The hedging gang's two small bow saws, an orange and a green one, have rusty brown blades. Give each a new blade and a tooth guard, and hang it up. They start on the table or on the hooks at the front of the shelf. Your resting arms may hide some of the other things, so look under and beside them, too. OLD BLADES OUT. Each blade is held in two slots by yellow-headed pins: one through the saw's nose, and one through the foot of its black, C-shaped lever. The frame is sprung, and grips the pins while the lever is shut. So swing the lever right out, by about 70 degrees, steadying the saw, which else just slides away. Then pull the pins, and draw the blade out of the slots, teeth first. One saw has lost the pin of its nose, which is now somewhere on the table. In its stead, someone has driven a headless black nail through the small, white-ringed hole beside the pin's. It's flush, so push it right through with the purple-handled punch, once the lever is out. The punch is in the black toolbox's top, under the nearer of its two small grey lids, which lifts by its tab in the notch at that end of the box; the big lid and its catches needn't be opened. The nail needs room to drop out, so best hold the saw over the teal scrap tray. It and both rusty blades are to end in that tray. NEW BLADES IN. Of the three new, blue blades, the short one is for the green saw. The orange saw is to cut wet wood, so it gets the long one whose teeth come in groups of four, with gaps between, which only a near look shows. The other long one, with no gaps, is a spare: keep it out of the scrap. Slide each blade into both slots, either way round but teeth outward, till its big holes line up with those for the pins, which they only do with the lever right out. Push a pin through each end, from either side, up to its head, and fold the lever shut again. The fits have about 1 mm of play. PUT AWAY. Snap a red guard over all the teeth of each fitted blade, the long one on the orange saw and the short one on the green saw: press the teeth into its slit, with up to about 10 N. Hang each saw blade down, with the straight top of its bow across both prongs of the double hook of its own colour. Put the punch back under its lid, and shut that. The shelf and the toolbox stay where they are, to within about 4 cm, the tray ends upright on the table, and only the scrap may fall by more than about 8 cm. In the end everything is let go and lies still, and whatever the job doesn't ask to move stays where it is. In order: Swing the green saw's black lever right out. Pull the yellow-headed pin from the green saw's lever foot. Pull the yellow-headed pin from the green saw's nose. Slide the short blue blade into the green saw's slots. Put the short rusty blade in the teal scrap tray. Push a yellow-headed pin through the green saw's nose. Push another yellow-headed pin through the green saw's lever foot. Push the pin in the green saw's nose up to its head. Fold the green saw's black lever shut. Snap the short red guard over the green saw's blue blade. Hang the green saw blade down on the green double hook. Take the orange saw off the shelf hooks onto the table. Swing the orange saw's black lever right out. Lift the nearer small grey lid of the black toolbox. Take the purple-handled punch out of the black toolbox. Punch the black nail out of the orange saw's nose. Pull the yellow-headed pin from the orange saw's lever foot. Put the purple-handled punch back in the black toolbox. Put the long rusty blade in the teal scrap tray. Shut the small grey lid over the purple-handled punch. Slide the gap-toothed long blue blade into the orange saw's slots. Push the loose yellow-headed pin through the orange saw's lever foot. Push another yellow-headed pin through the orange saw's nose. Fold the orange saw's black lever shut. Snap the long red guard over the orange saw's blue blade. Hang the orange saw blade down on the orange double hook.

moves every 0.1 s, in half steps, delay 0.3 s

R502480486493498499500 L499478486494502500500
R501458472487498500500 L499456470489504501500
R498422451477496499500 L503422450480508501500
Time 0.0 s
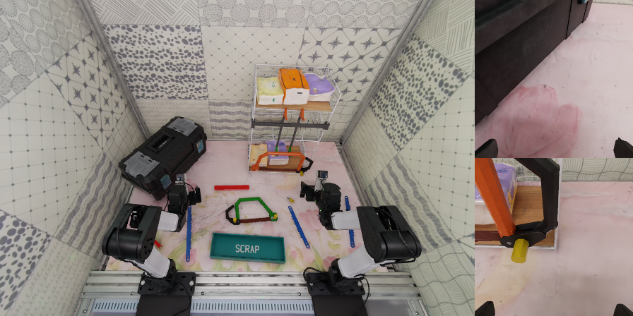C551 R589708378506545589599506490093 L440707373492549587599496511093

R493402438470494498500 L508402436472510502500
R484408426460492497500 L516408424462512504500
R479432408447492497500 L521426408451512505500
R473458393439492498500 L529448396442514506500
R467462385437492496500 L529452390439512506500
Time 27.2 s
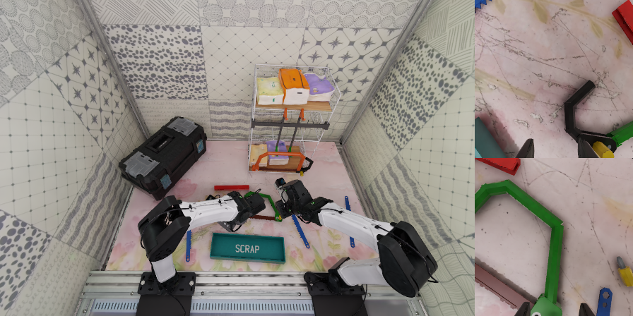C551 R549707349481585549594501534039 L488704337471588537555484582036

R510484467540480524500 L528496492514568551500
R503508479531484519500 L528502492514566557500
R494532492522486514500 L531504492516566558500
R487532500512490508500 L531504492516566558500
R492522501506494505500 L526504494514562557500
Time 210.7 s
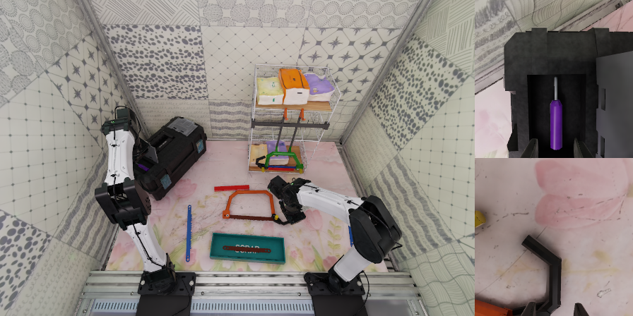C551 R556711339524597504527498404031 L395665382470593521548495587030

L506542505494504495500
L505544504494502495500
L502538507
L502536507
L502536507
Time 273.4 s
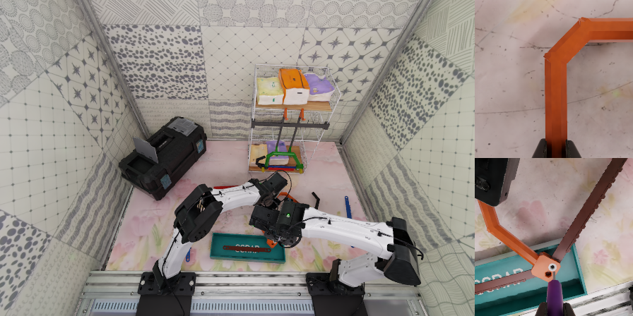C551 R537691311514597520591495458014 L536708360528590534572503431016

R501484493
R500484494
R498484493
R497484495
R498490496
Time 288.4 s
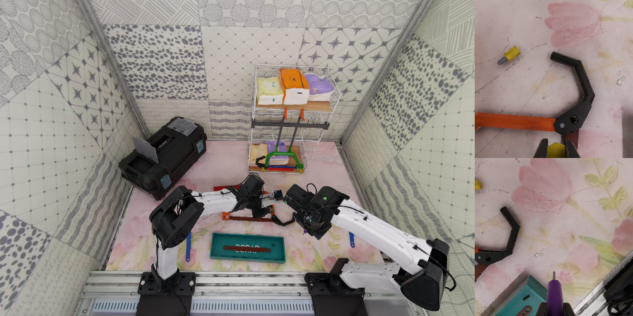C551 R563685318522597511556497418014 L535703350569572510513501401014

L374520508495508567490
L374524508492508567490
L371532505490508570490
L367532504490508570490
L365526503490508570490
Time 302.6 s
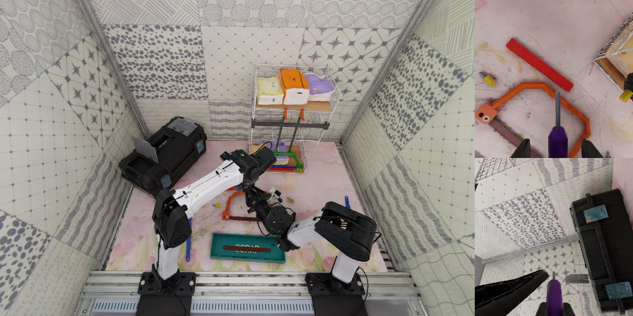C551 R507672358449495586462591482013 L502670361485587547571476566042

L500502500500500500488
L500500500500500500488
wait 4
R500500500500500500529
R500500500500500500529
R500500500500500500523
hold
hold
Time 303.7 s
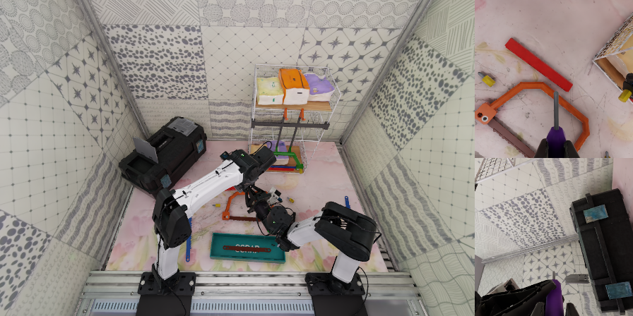C551 R507672358449496586462591482030 L502670362486587547571476566014

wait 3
R510502482
R520504464
R531510445500500497500 L505478485
R532508435503500497500 L506454471
R522504453508500488500 L477448472497498500490
R514500478511500478500 L446458474496494502490
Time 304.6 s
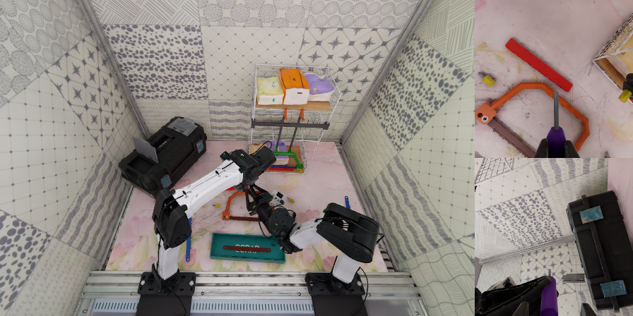C551 R509674355448498585464591481041 L502670362486587547571476566014

R505494494512500474500 L419476478492492503490
R501500496512498468500 L403488487490490502490
R500512497510496461500 L402496492490492502490
R498524496508494457500 L405506494490496502490
R495524496504494464500 L440506496492500501490
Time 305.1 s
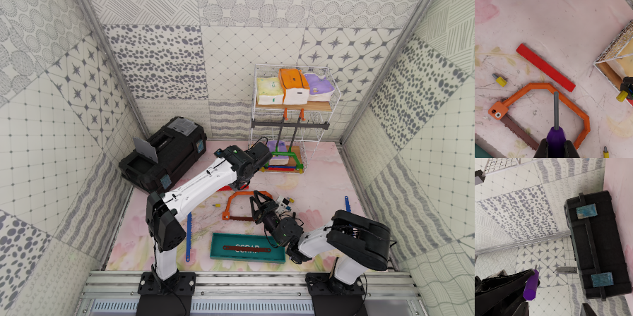C551 R513674347447498585471594484041 L496663359485587547570476568014

R497526497504494464500 L446504498493500499490
R497526497506494463500 L442504500494500498490
R498526499507492458500 L421508500493498499490
R498522499505494467500 L442502500
R498524499505494467500 L445498503497500497490
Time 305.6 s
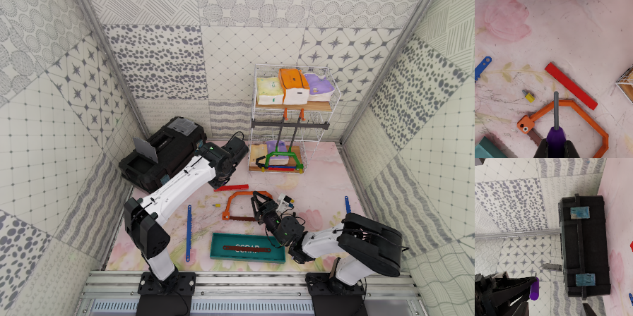C551 R512675346445503583488599488041 L479663359481589541566481572014

R497526497504492464500 L444502504494502498490
R497526497507492461500 L424508506493500499490
R498520499506492468500 L444504504
R497520497506492468500 L447502507497502497490
R497522500506490466500 L446502511495502496490
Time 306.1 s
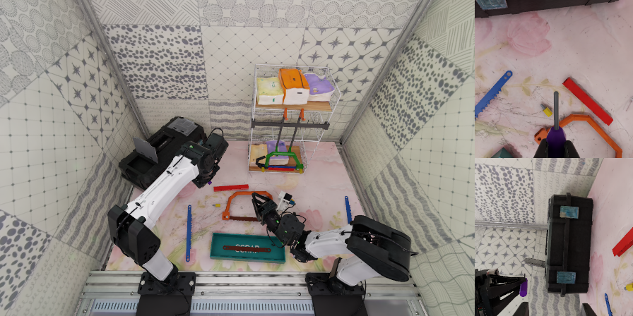C551 R513678346443510581506600492041 L464663359480591537563484576014

R497520500509490462500 L426506516494498498490
R497516500506492471500 L446504511
R493516499508490470500 L451504514497504497490
R494514500507490467500 L447504518495504496490
R496512502509488465500 L427504524495500496490
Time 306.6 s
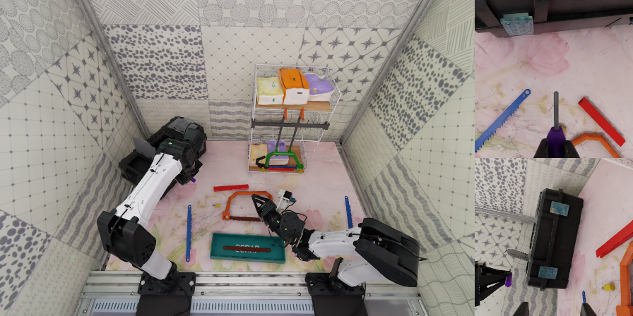C551 R513681345441517579523597497041 L449663361478592532559486579014

R493504502507490474500 L448504521
R492504503508490472500 L453502531497502497490
R490504502509488471500 L452504540497504497490
R492504503512486468500 L433506548494500498490
R490498505508490475500 L449506535
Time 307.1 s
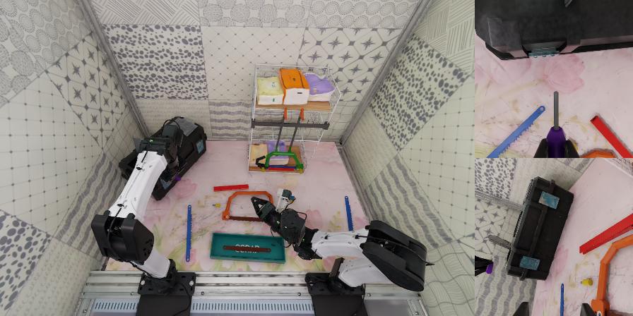C551 R514685344440525576539592501041 L435664363477593529557489582014

R490498505508488475500 L453506533494502498490
R490500505509486474500 L450506534494502498490
R493502505510486469500 L431506541493498496490
R492500503508488475500 L447510531494500498490
R490498502508486475500 L450512528491500498490
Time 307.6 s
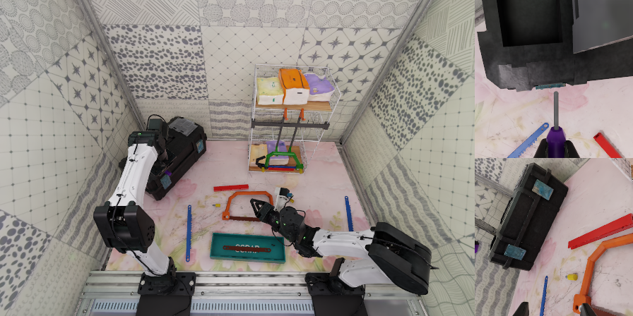C551 R515687343439531573553584508041 L424664369477594526555490583014

R492498503509486474500 L447510528491502498490
R492500503511484472500 L429506539493498496490
R492496503508486478500 L447512525493498496490
R492498503508484478500 L451514524490500497490
R492498503510484477500 L449514525490500497490
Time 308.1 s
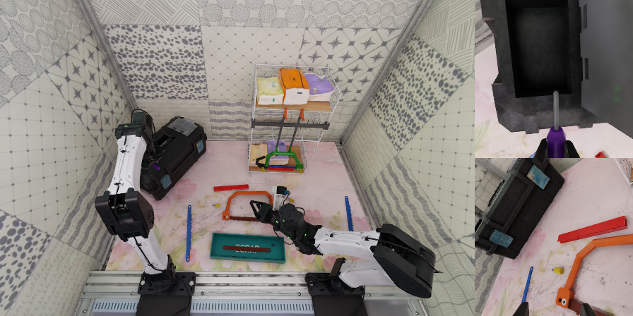C551 R515690343439538570565575516041 L410663376476594523552492585014

R492498503511482472500 L430512535490498497490
R492494503508484478500 L446518522490498497490
R492496503509480474500 L476520506490500494490
R495500503510476469500 L505518494490504494490
R493504502513470464500 L510512498494504495490
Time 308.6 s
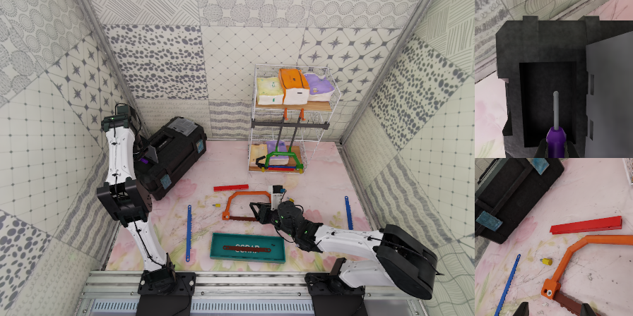C551 R516692342439545566573564524041 L396663383475595521549494587014

R493508499513466461500 L507512504
R493510496514462459500 L508512507
R494514495512458458500 L505510507
R495518493511456459500 L503510505
R495522493510456458500 L502506504
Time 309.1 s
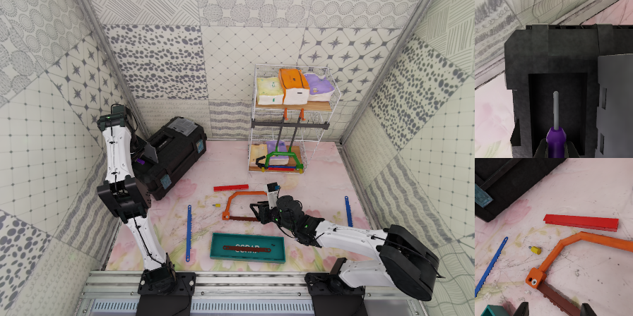C551 R518694343440553560579547538041 L394664382476596517549497587014

R495526493508454460500
R495528490507452461500
R497528492507450464500
R496528489507448467500
R496528489506446471500
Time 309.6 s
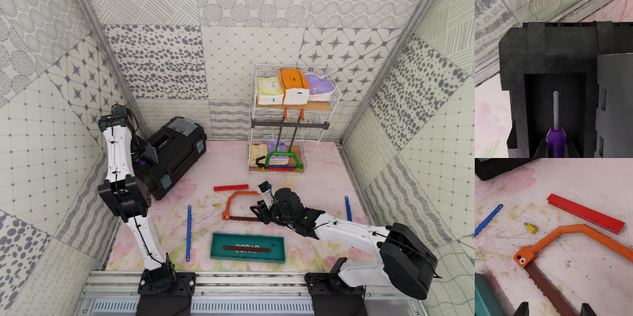C551 R520697343440563549576525560041 L395665383477596516549497587014

R495528488505444473500
R495526488505442475500
R495524485504442480500
R496524483504440483500
R497526482502440486500
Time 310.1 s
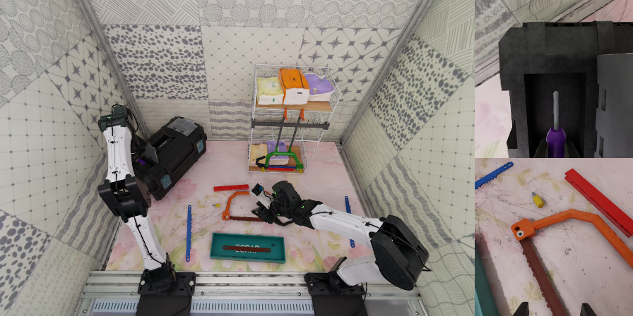C551 R522701343441572535559509580041 L395665383477596516549497587014

R494526482502438489500
R494526482501438493500
R492528482498452496500
R489528482496468499500
R489526482494482500500
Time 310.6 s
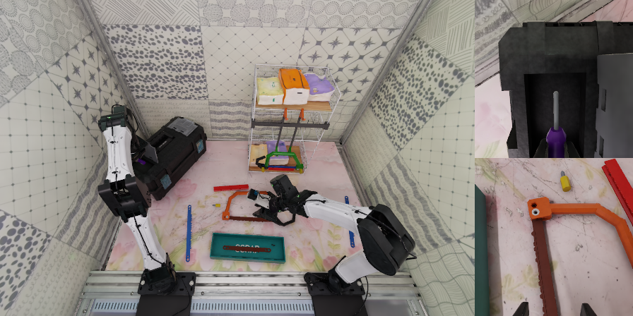C551 R523706343439577518530501595041 L395665383477596516549497587014

R489522488496488502500
R488522492496492502500
R489528491493494502500
R491532489492496501500
R493530486492496501500
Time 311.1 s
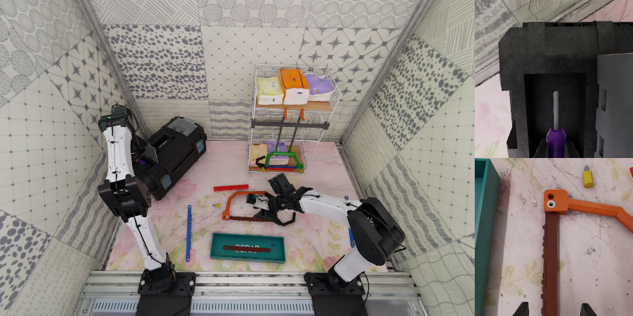C551 R522709343439578511516499599041 L395665383477596516549497587014

R493524486492496501500
R493518486492496501500
R493516486492496501500
R495516485490496499500
R495518485490496499500
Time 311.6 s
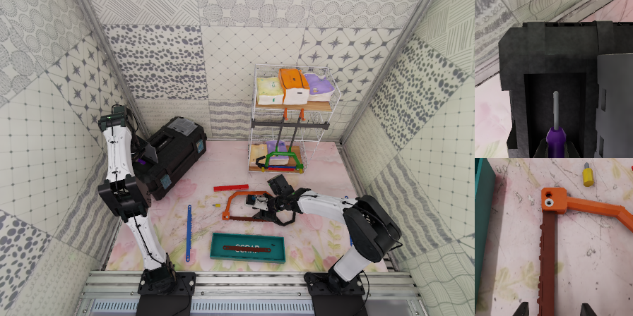C551 R522712344438578511516498599041 L395665383477596516549497587014

R496514486493496499500
R496506489494496500500
R497500492
R500500494
R501502496
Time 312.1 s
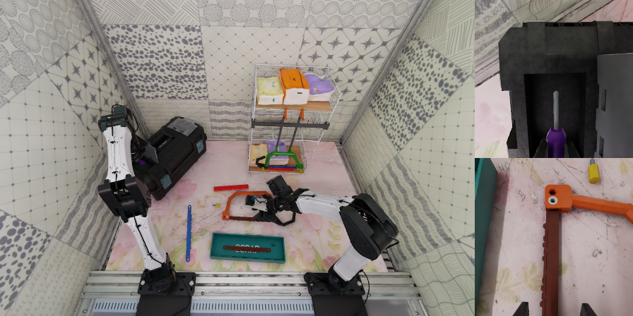C551 R521714343438578509515501599041 L395665383477596516549497587014

hold
hold
hold
hold
hold
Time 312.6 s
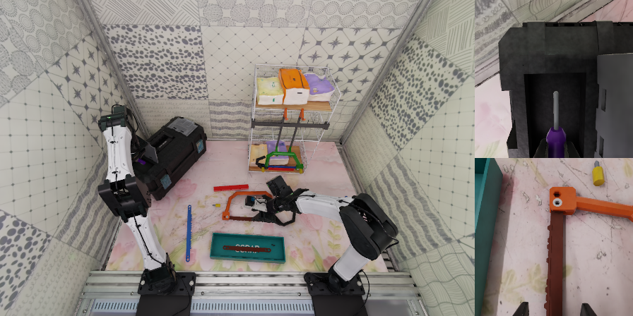C551 R521713342438578507514502599041 L395665383477596516549497587014

hold
R496512502 L503514503
R492524501 L505526504
R486536501501502498500 L505542504
R485538503 L505538504
R489526506504506501500 L503512505510498503490
R491520513506506502500 L502490507515498505490
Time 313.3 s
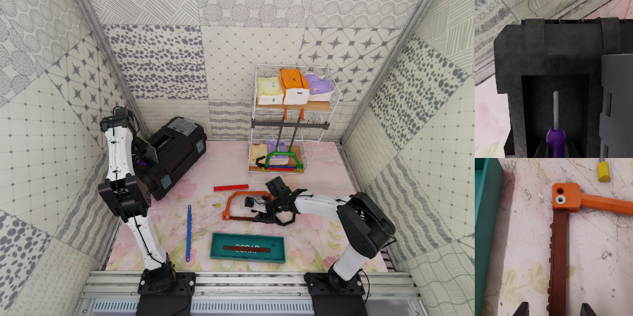C551 R521716341438579506513503599041 L395669383478597514549499587014

R491518516506508502500 L500480506516498506490
R493516515506506500500 L500478503515498505490
R494518510504506498500 L501486498510498503490
R497516510504506498500 L501490498509498502490
R497518510504506501500 L503490497509498502490
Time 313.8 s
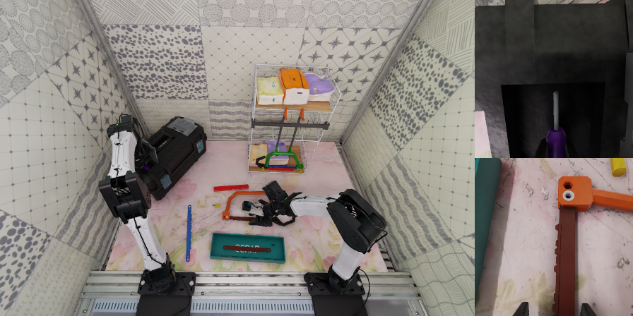C551 R518721340438578505512504599041 L395678384479597513550500587014

R499514510503508500500 L503490497509498502490
R501508511503506500500 L503494497509498502490
R500502513504506498500 L503498497506498502490
R500500513506506500500 L503498497
R500500513504506498500 L503498497
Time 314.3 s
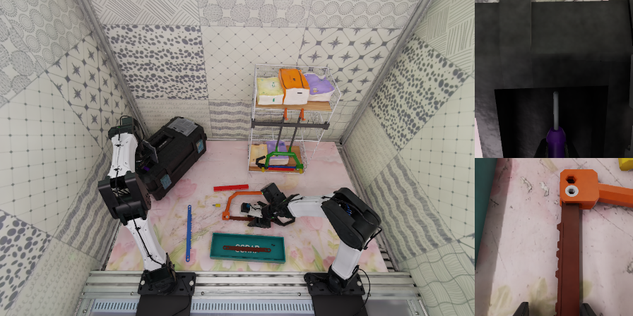C551 R517724340438578505512504599041 L395679384478597514550498587014

R501500511504506498500 L502498494
R502502510503506500500 L504498493
R502500507 L504498493
L504498493
L504498493
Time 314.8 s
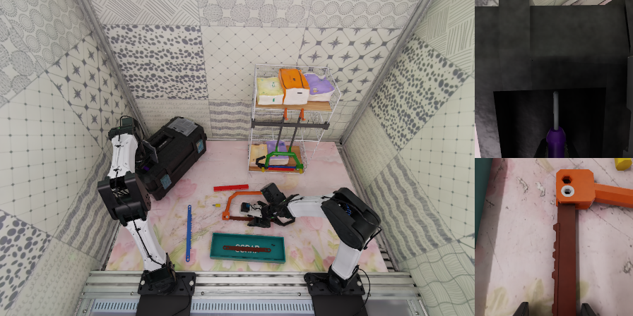C551 R517724341438578506513502599041 L395679384477596516550498587014

L504498493
L502498494
L502500494
L504498495
L503498497
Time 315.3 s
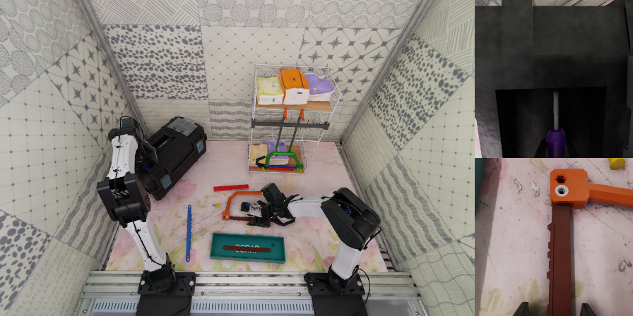C551 R517725341438578508515502599041 L395679384477596517549496587014

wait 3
R500498500500500500460 L501498498500500500516
R500498500500500500460 L501498498500500500516
R500498500500500500480 L501498498500500500513
R500500500500500500482
R500498500500500500482 L497496503
R500498500500500500482 L496496505
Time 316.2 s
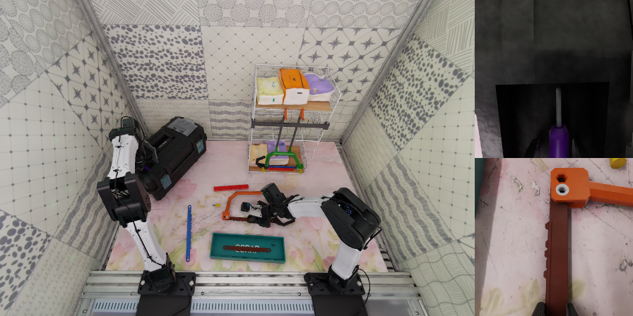C551 R517725341438578508515502599018 L396679384477596516549497587027

L496496505
L496496505
R500500497 L497480503
R499498492 L497464503
R499498486 L514440496508504507500
R499498480 L532428488511508512500
R497500482 L533444483506508511500
R494498479 L545448475510510516500
R494498476 L546460471511510520500
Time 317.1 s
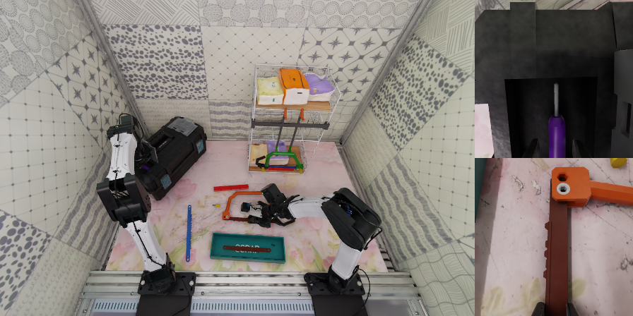C551 R518725341438578508515502599018 L396674384476595518550496587028

R495498472 L551466468512512523500
R495498469 L559456493519514530500
R495498472 L562454514525514532500
R494494476 L553468522522512530500
R495494485 L548480539521510528473
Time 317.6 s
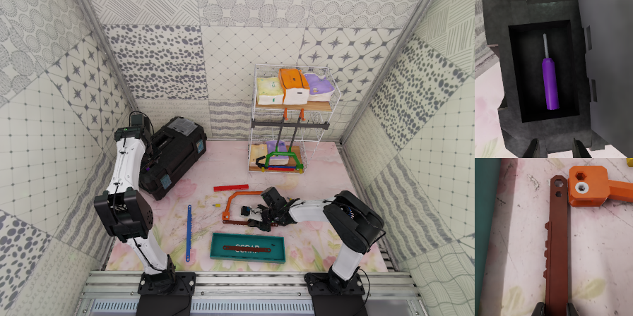C551 R518725336439579507515502599018 L409665376469591527559496581028

R494494495 L547484553522508530473
R493494499 L537488555522506527490
R494476500 L532492570522508527500
R494456500 L522494582522508527500
R494428489 L501498591519506527500
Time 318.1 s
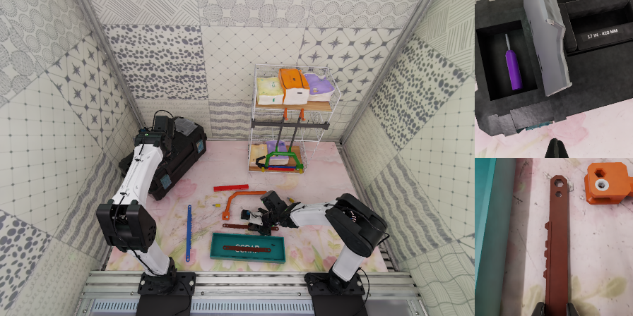C551 R518725333439579507515503599018 L423660380460581542569497572000

R489410482 L487508595515508526500
R486424485 L484508576511506520500
R484450463 L475500560510504516500
R488478437 L465496547506502511500
R486488415 L452502543503500508500
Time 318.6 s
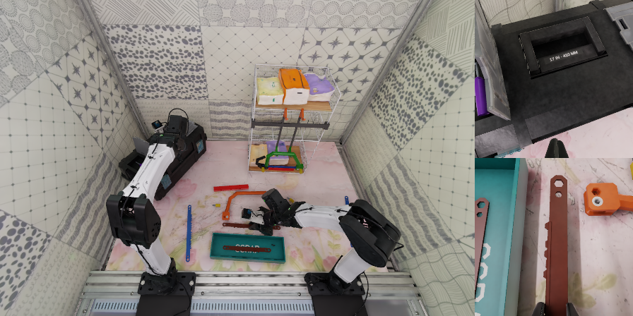C551 R518716331438578508515501599018 L428660391453571553574498568000

R492494433 L457506537502500507500
R493502441500508500490 L457508532
R490510441501510498490 L458508524
R489510446502508501490 L460512521
R485516474505508504490 L459516499
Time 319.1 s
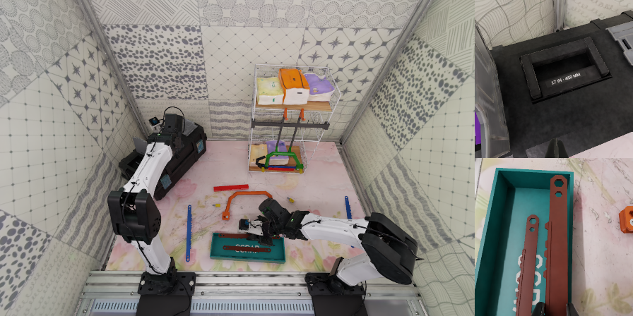C551 R515712319438578506511502599018 L422659395450567554573500568000

R485526505505510507490 L460516479
R485542514506508508490 L459502462
R485554511505504507490 L457480458507506501500
R485534508505502507490 L453478457507504504500
R480506511508500509490 L451488455505502504500
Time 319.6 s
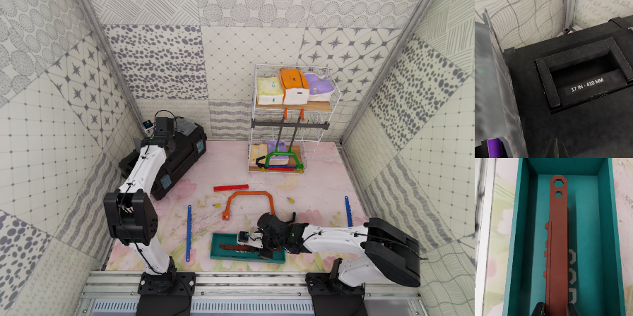C551 R516717309441580507515503599018 L414663393450568553574502568000

R487498510506500505490 L450506460
R489498506 L447520460
R492500506 L448534466
R492500506 L454536476
R493500505 L467530490
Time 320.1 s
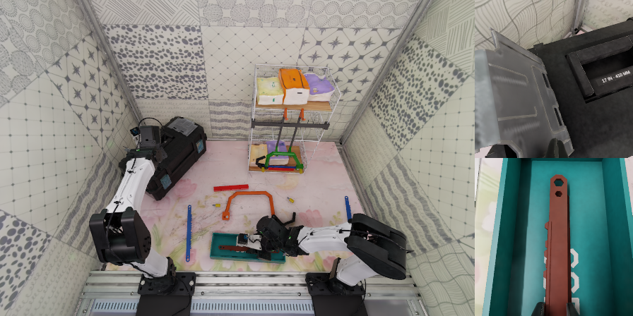C551 R515723309440579508515502599018 L407662382451567556574499567000

R495498503 L476528500502504504500
R496498502 L480526504503504503500
R497498500 L483524504
L483520504
L485518505
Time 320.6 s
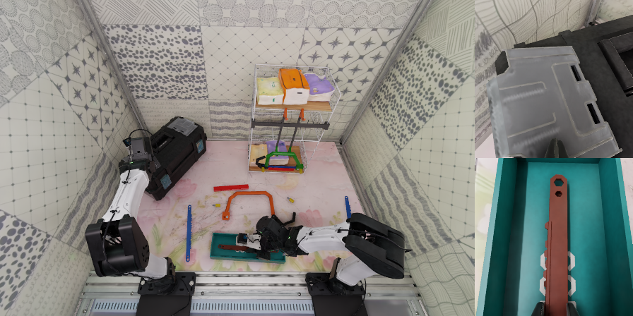C551 R514723310439579509516501599018 L401668376450567555574500568000

L486518507
L488518508
L489520506
L489516506
L491512508
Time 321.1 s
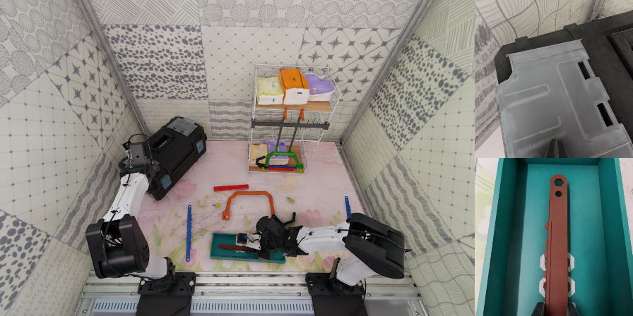C551 R514723310439579509516501599018 L399672376450567555574499567000

L492508506
L492508506
L492508506
L492508506
L495508506
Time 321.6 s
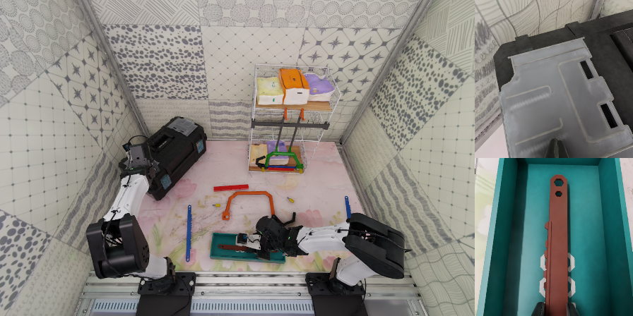C551 R514723310439579509516501599018 L399673376450566556574499567000

L498508506
L500508506
L500508506
L500508503
L500508500
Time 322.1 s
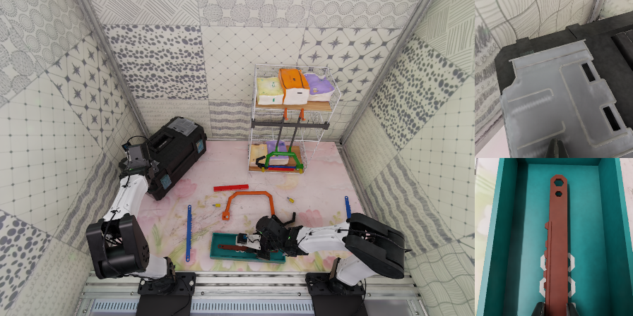C551 R514723310439579509515501599018 L398673376450566557575499567000

L501508498
L501508498
L501508496
L501508496
L501508496
